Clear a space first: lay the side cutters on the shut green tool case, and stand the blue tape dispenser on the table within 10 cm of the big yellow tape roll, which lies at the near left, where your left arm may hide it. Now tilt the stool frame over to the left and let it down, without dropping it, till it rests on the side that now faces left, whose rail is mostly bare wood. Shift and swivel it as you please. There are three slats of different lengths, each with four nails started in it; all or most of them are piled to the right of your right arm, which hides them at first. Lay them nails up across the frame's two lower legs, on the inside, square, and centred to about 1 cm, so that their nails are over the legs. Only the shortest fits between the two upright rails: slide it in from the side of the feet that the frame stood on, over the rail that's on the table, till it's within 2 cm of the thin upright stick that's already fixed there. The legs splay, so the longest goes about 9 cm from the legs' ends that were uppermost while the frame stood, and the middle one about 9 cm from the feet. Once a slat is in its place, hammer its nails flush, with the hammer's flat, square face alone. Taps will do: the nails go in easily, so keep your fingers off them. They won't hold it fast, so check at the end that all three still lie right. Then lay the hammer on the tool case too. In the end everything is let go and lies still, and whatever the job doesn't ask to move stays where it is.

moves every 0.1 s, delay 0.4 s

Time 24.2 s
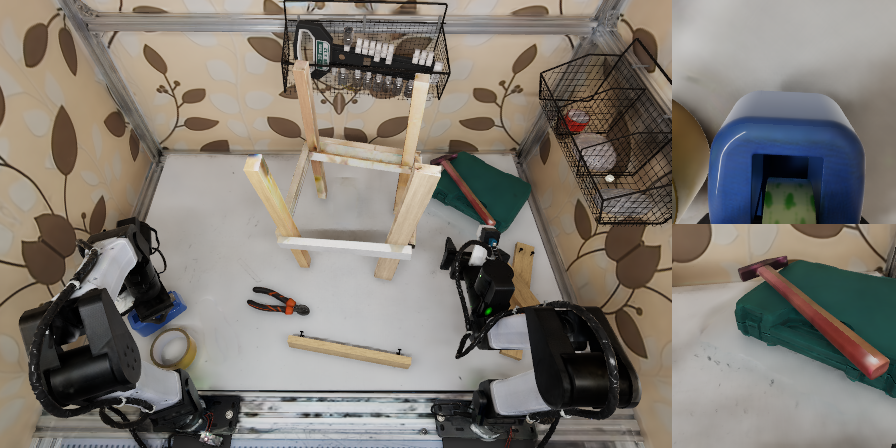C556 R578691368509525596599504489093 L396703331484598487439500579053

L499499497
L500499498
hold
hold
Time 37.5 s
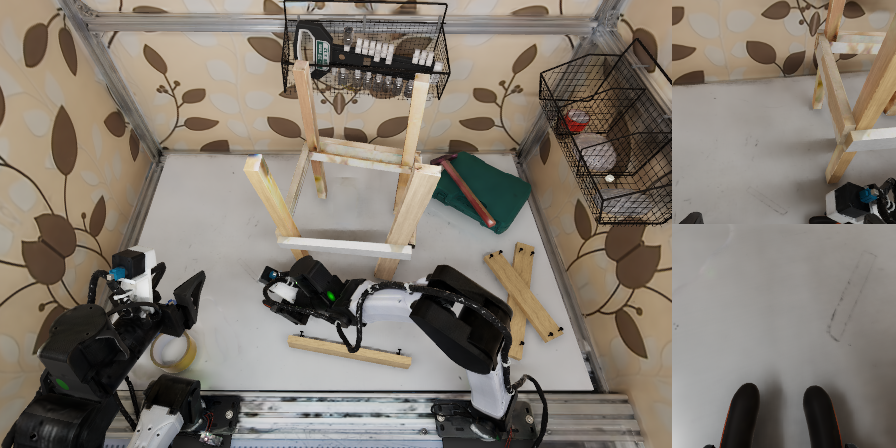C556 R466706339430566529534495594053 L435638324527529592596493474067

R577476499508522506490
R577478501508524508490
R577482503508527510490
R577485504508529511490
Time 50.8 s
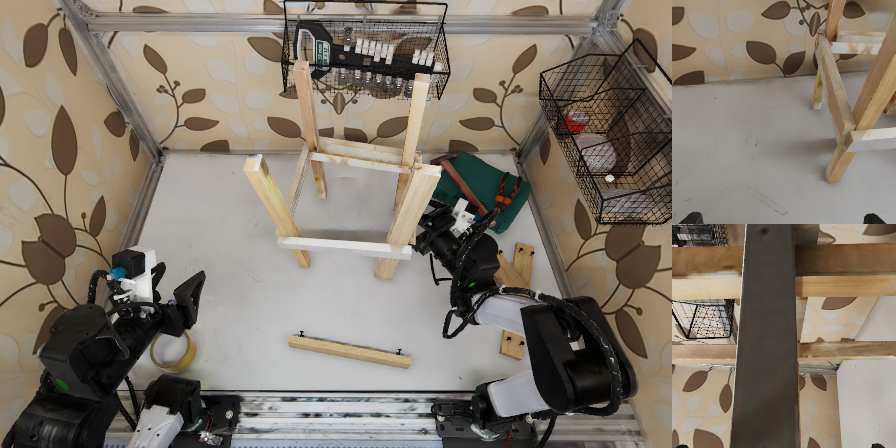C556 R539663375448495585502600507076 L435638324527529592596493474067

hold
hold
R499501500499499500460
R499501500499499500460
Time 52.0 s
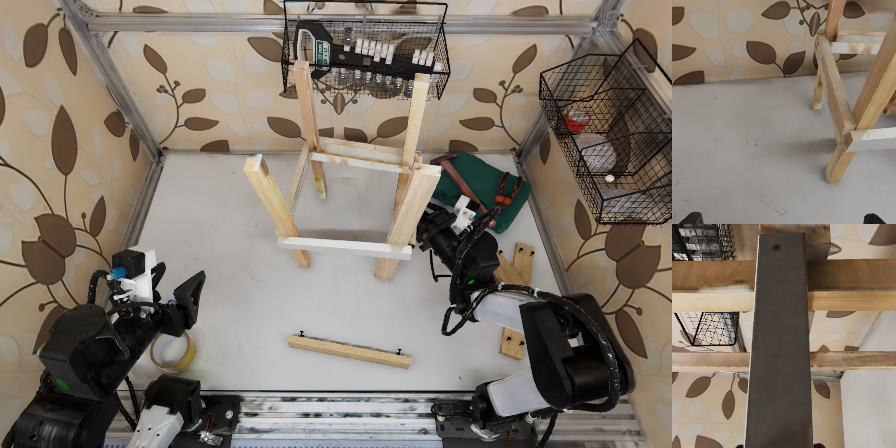C556 R540662377450493586501600509027 L435638324527529592596493474067

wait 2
R495503500493499493490
R491507501487499486490
R486495500486497482490
R483485498489496479490
R481477495493494477490
R482470494496493476490
R486468493496492476490
R488465493497492476490
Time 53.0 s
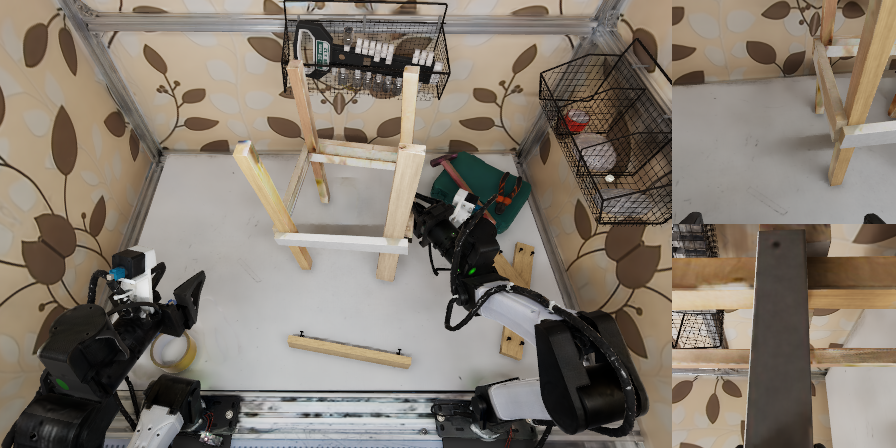C556 R538659378449505586509600499027 L435638324527529592596493474067

R493465493499491476490
R498464493500490477490
R512464499502492481490
R522464505504493484490
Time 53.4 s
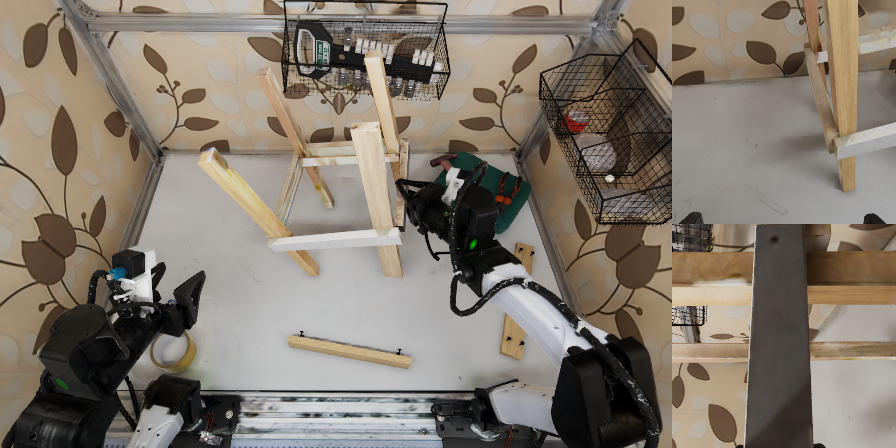C556 R532650378446521581529596495027 L435638324527529592596493474067

R535468511505496490490
R543470514506499494490
R548473517506503497490
R549474518507504499490
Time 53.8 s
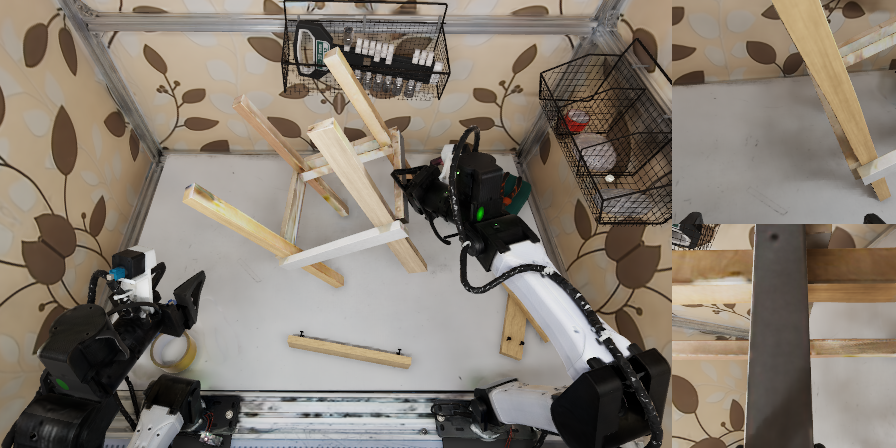C556 R529642376444535575548587495026 L435638324527529592596493474067

R545475517507504501490
R542475516507504502490
R538474516508505502490
R535473516509505502490
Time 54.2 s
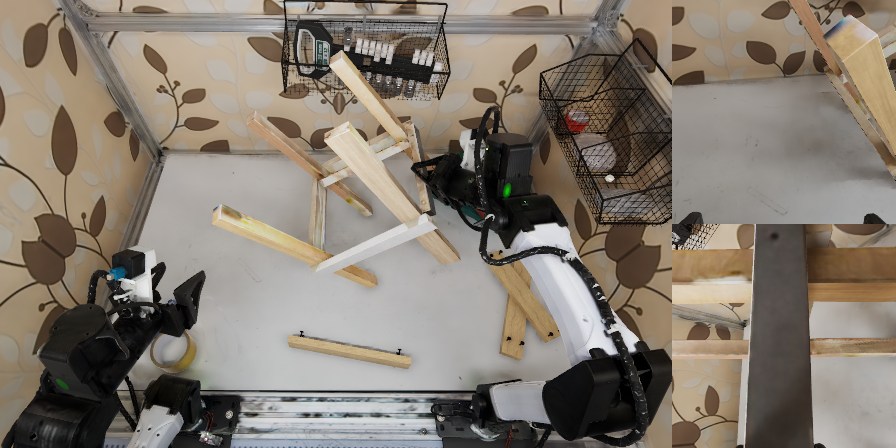C556 R539639378443542570559581499027 L435638324527529592596493474067

R526479514509504502490
R519484512509504502490
R512492509508503502490
R509501508507503502490
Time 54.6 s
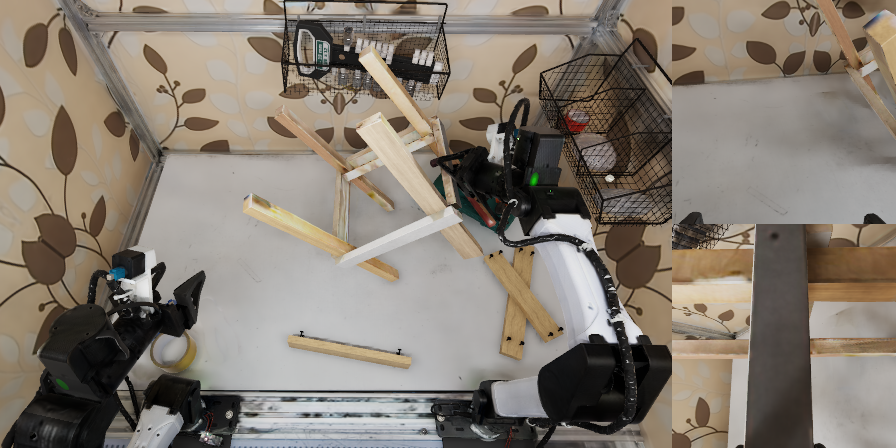C556 R553639382446544572560580497027 L435638324527529592596493474067

R509500508507503502490
R507499508506502501490
R505499508505501500490
R504499508504501500490
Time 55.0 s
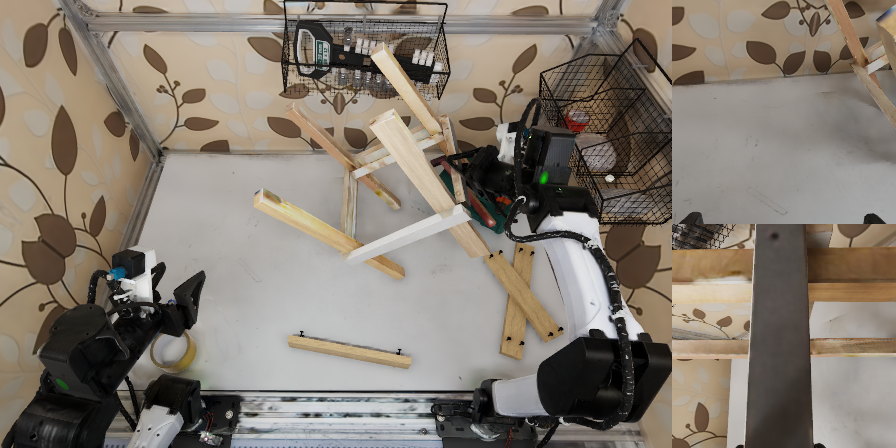C556 R557639383447542573559581496027 L435638324527529592596493474067

R504499508504501500490
R504499508504501500490
R504499507504501500490
R504499507504501500490
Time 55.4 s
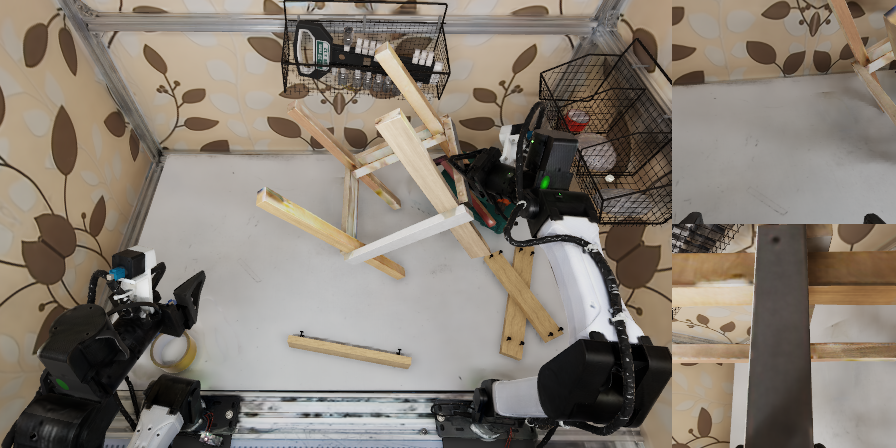C556 R558639383447540575558581497027 L435638324527529592596493474067

R503498506503501499490
R502498505
R501498504
R501498503
R501498502
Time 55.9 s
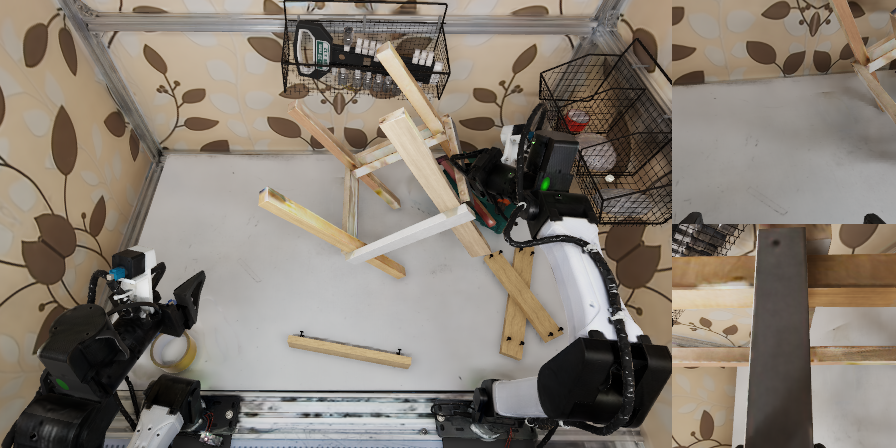C556 R559639384447539575557582498027 L435638324527529592596493474067

R500498501
hold
hold
hold
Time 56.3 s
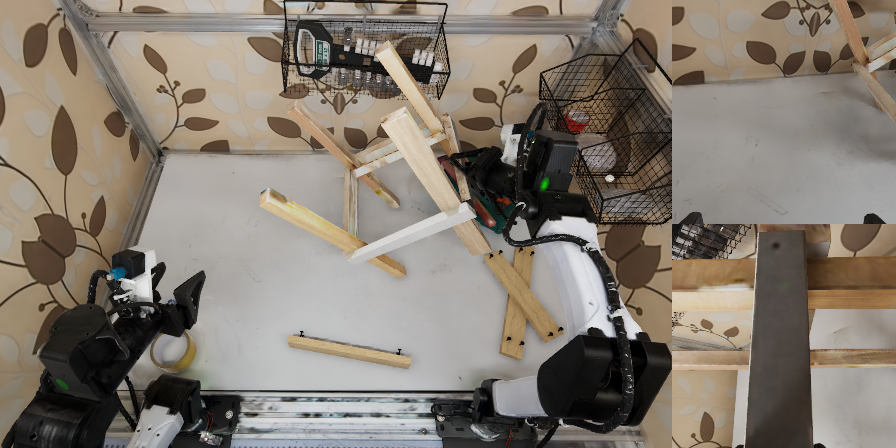C556 R559639384447538576557582499027 L435638324527529592596493474067

hold
R501498500
R501498500
R501498500
R502498500
R495503500499504493490
R487507499498507486490
R474505499498507481490
R467504498498507479490
R465506497497506478490
R464507498497505478490
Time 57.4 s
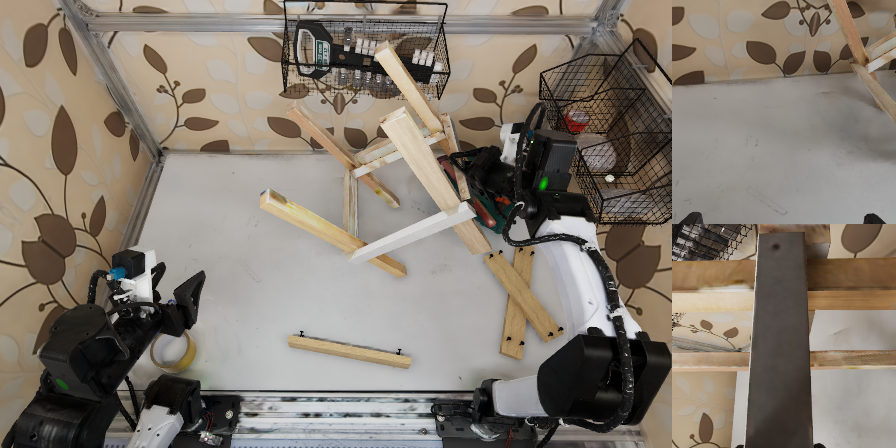C556 R559639385447538576557582499027 L435638324527529592596493474067

R462510498498503478490
R462511498498502478490
R462513498499502479490
R463515499499503479490
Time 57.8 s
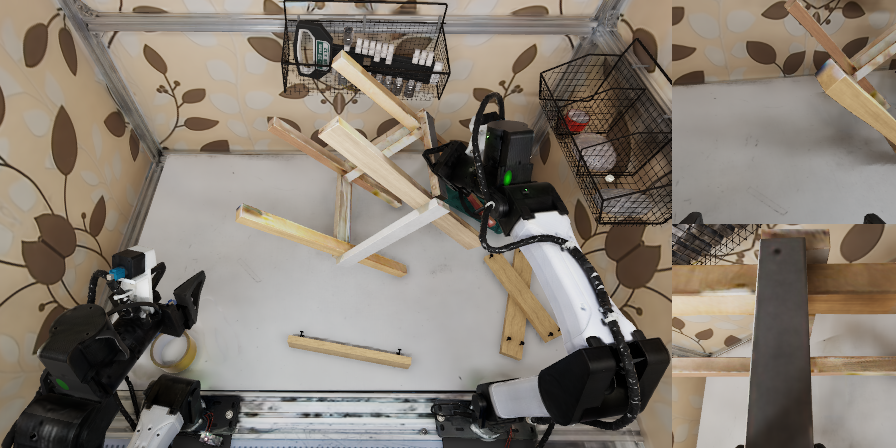C556 R544637385460546579573568497027 L435638324527529592596493474067

R466517500499504481490
R470518502499506482490
R477518504499508485490
R482517505499509486490
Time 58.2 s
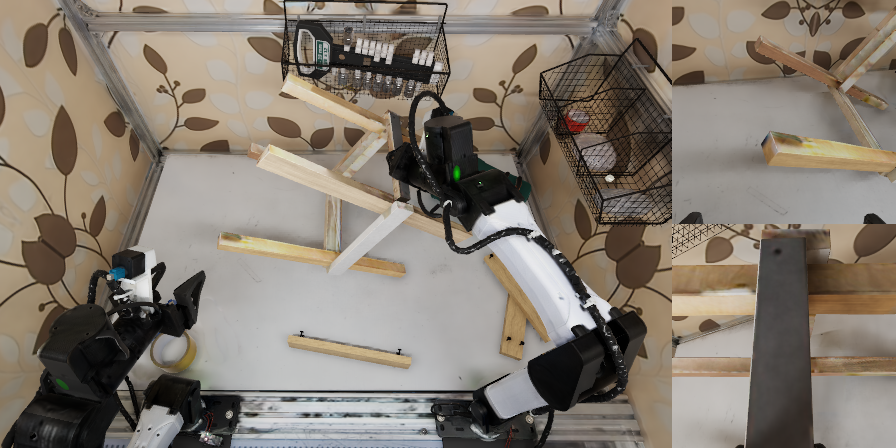C556 R526637384467553578586551501027 L435638324527529592596493474067

R489514506500510489490
R491509505500511492490
R491498503502512498490
R488499501501511497490
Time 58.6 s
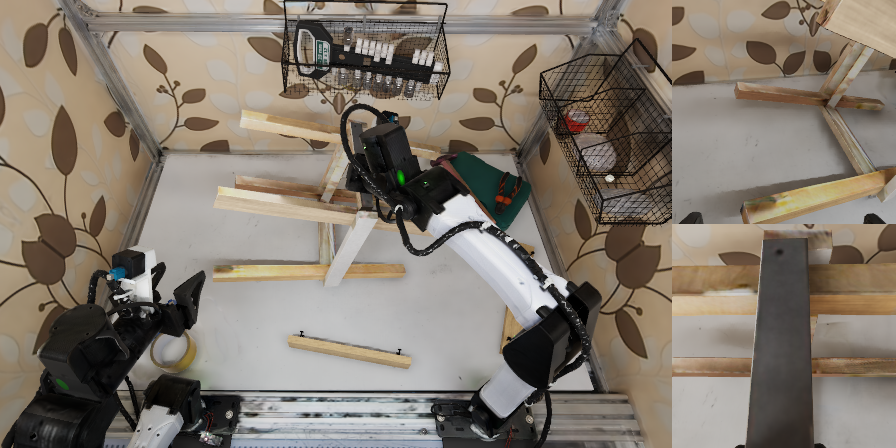C556 R509643383474559577595531508027 L435638324527529592596493474067

R487502501501510495490
R486503502501509495490
R487503503501509496490
R487503504501509496490
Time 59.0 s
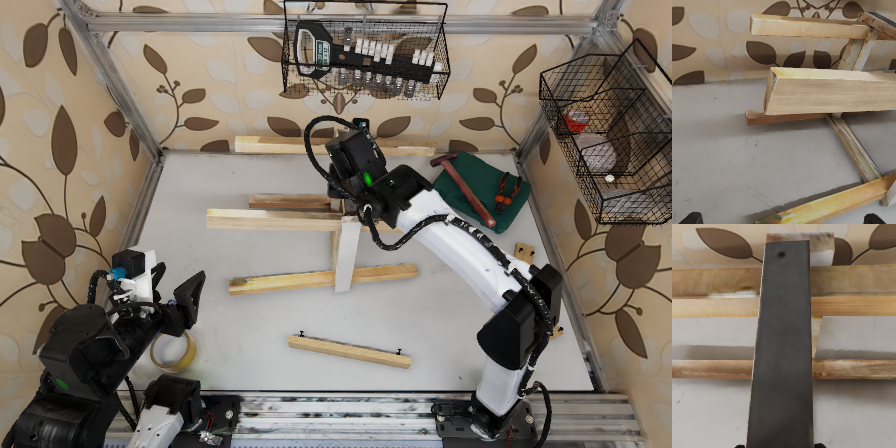C556 R504648384485562577599516506027 L435638324527529592596493474067

R488503504501509496490
R489504504500508496490
R486502502501506497490
R483501500502505499490
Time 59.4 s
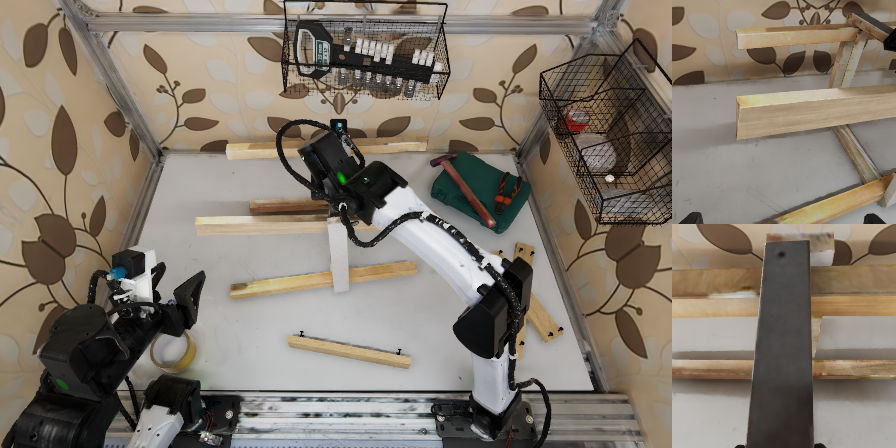C556 R497649384492563577600506506027 L435638324527529592596493474067

R488501498502505500490
R493501496501505500490
R496501495501505500490
R497501495501505501490
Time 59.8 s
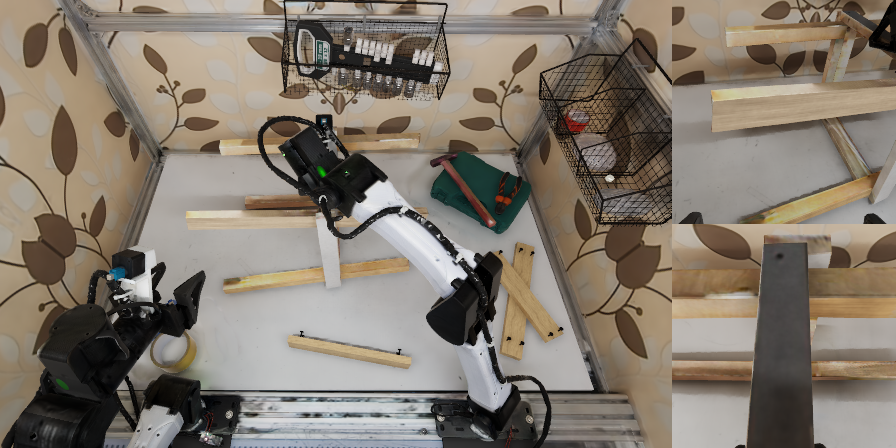C556 R492649387496563578600502503027 L435638324527529592596493474067

R498501495501504501490
R499501494501504501490
R499501495501504501490
R499501495501504501490
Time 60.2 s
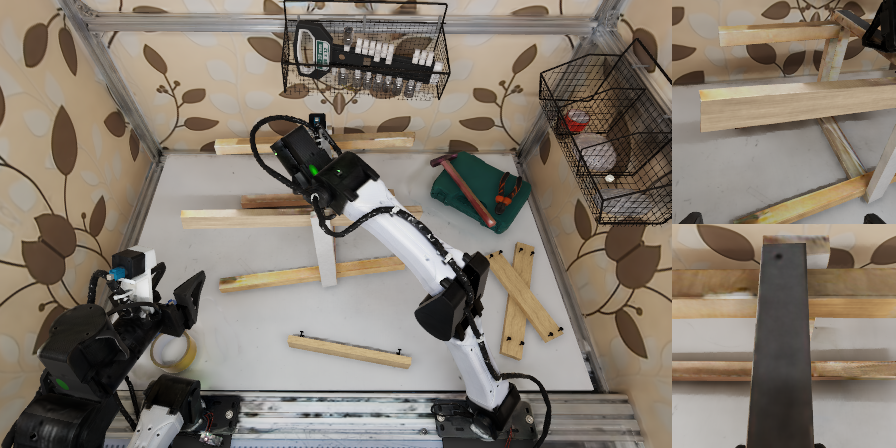C556 R490649388497563578600501503027 L435638324527529592596493474067

R499501496501503501490
R500502498
R500502499
R500503500
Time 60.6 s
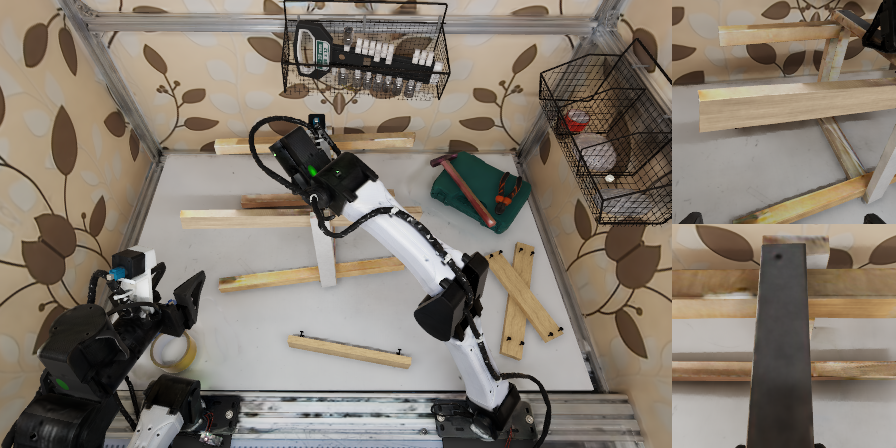C556 R490648387498562578600501502027 L435638324527529592596493474067

R500503500
R500503501
R500503501
R499503501
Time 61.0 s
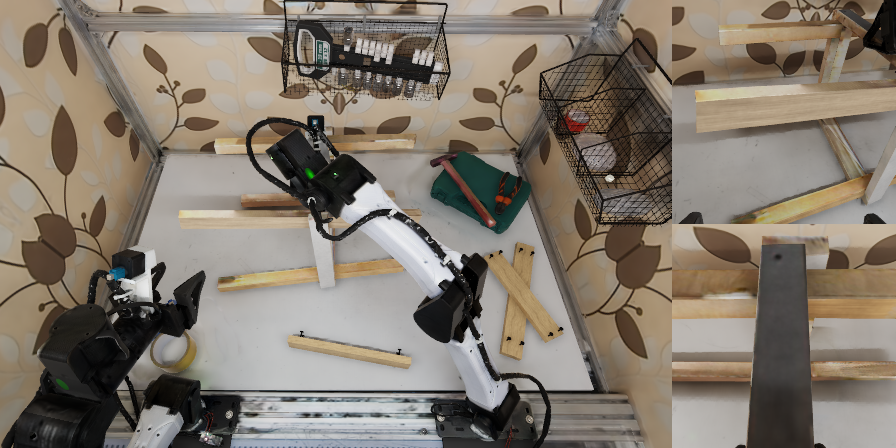C556 R490648387499562579600500501027 L435638324527529592596493474067

R499503501
R499503501
R499503501
R499503501499501501540
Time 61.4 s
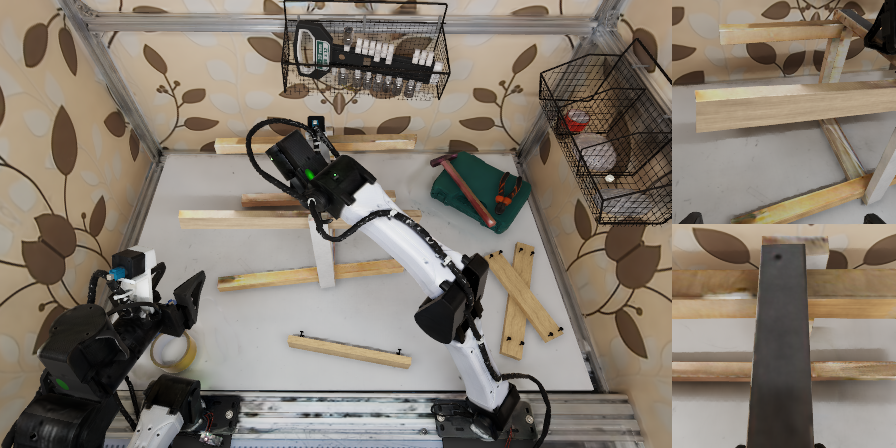C556 R490648386500561579600500500027 L435638324527529592596493474067

R499503501499501501540
R500504500498500500536
R504510500495497497506
R506512500494497496500
R505511499494497496500
R504511498494496496500
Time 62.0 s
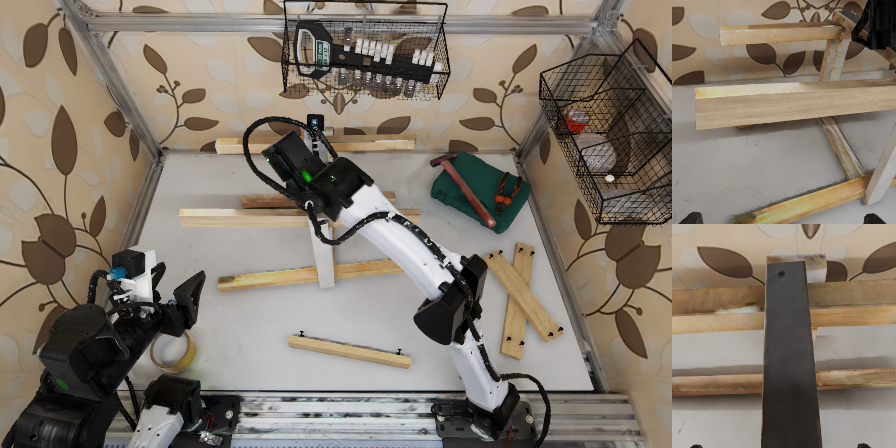C556 R488646387500557582600505497065 L435638324527529592596493474067

R503509498495497497500
R502505498497498498500
R501502498
hold
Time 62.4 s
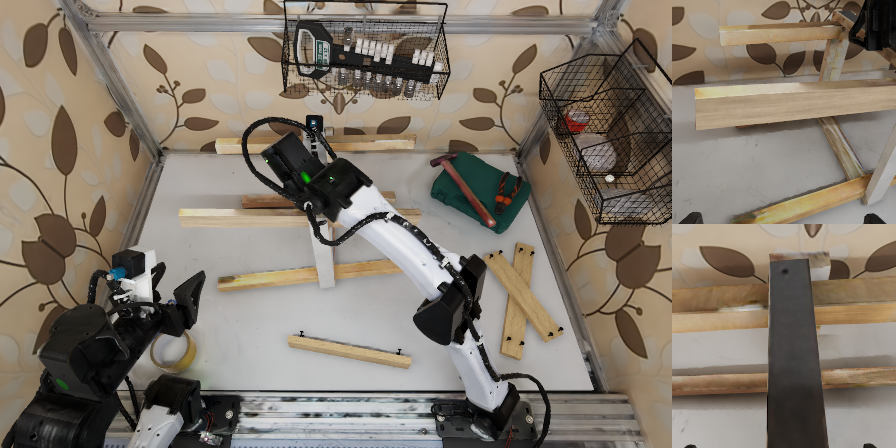C556 R488647386499558581600504498069 L435638324527529592596493474067

hold
hold
R498483500509500501500
R496466502519499502500
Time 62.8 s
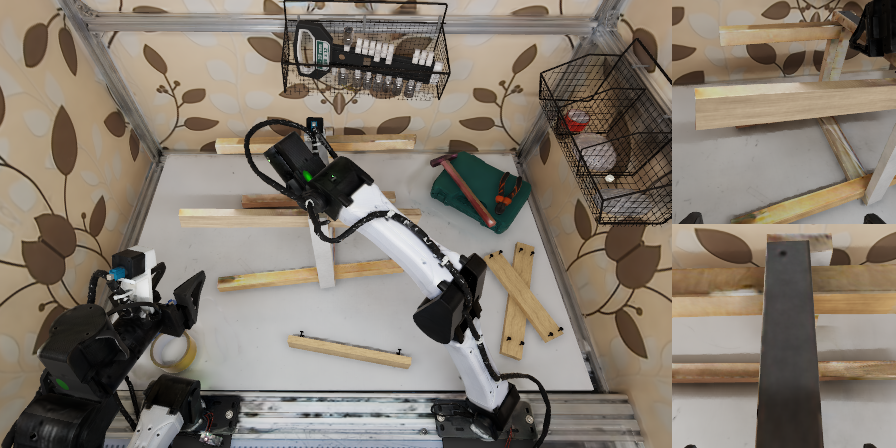C556 R489649386499561579600502500069 L435638324527529592596493474067

R499463493517495502500
R500461484513491502500
R518455471506486503500
R536448462501482505500
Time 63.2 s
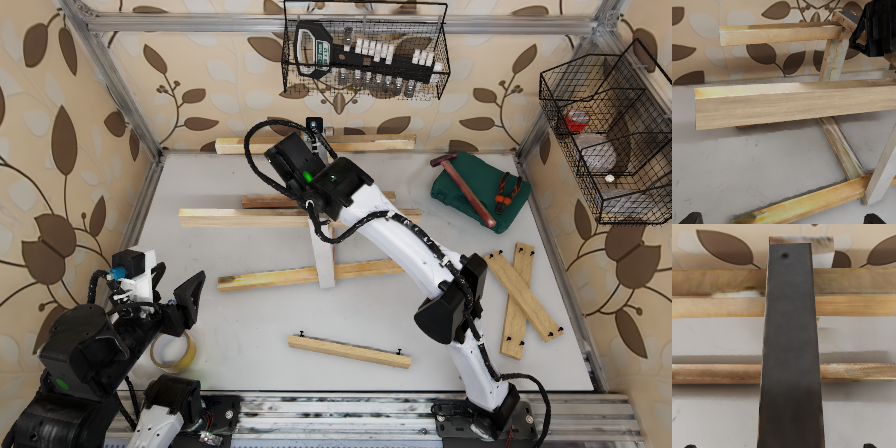C556 R489648386499561579600502500069 L435638324527529592596493474067

R554454456496480504500
R564464456494481503500
R567489456490481499500
R563510455487481496500
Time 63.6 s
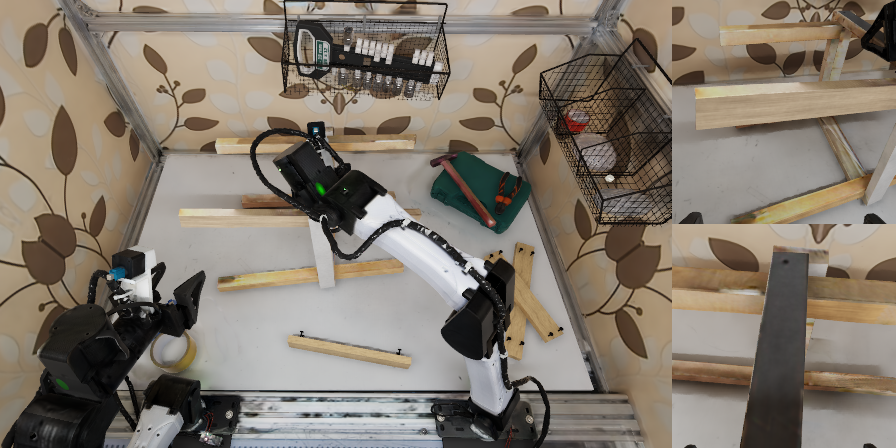C556 R492645381493556582599497510069 L435638324527529592596493474067

R559522455487481494500
R557525455487482495500
R556526456489484495500
R555526457491485496500
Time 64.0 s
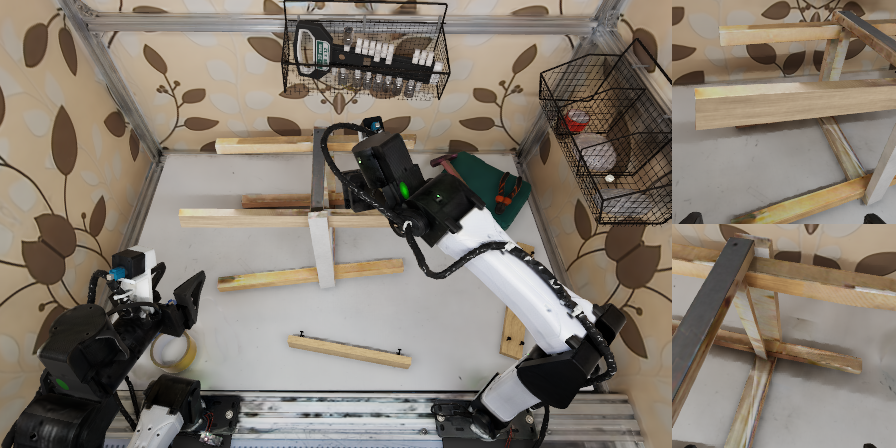C556 R515635368480561576597501525069 L435638324527529592596493474067

R554531459491487496500
R553534461492489496500
R551537463493490496500
R549539464493491495500
